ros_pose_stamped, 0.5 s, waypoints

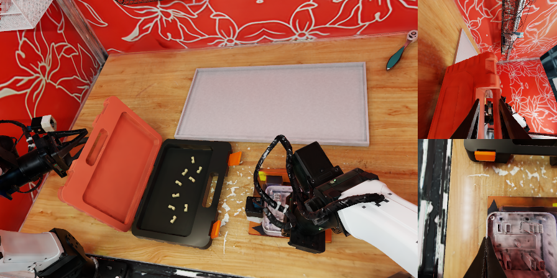R 134 -130 40, -1 50 -87, 100 1 -1, 2. L 250 310 195, 70 -70 -13, -1 -19 98, 32. Camera -92 -191 705, 53 32 -79, 19 -95 -26
right_pose: {position: {x: 0.1345, y: -0.1302, z: 0.0395}, orientation: {x: -0.682, y: -0.685, z: -0.178, w: 0.186}}
right_gripper: {position: 0.0020}
left_pose: {position: {x: 0.2503, y: 0.3095, z: 0.1947}, orientation: {x: 0.714, y: 0.235, z: 0.294, w: 0.590}}
left_gripper: {position: 0.0318}

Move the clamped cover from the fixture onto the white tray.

right_pose: {position: {x: 0.1178, y: -0.1347, z: 0.0745}, orientation: {x: -0.687, y: -0.683, z: -0.167, w: 0.186}}
right_gripper: {position: 0.0000}
left_pose: {position: {x: 0.2502, y: 0.3096, z: 0.1953}, orientation: {x: 0.716, y: 0.233, z: 0.295, w: 0.588}}
left_gripper: {position: 0.0323}
